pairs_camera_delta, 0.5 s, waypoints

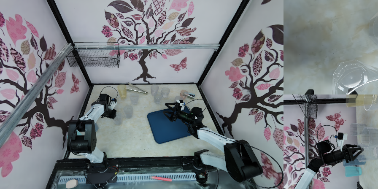R 162 95 771, -88 -36 30, -1 66 75, 90. L -229 163 911, 14 38 91, 95 20 -23, 35. Camera 878, 1 -65 -76

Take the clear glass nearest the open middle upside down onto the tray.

R: position x=+0 y=+0 z=+0 rotation rx=+0.5 ry=+0.3 rz=+0.1 | L: position x=+1 y=+0 z=+0 rotation rx=+0.4 ry=-0.1 rz=+0.1 grip=-35
